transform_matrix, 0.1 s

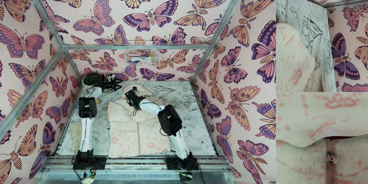R 458 11 83, 68 4 -73, 7 -100 2, 34. L 605 144 124, 28 -94 -18, -12 -23 97, 92. Camera -106 -17 909, 62 1 -79, 0 -100 0
right matrix: 0.732 0.072 0.677 0.458 0.065 -0.997 0.036 0.011 0.678 0.018 -0.735 0.083; gripper: 0.034
left matrix: 0.951 -0.125 0.283 0.605 0.250 -0.225 -0.942 0.144 0.181 0.966 -0.183 0.124; gripper: 0.092

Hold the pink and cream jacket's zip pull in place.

right matrix: 0.735 0.060 0.675 0.462 0.047 -0.998 0.037 0.010 0.676 0.005 -0.737 0.086; gripper: 0.033
left gripper: 0.093
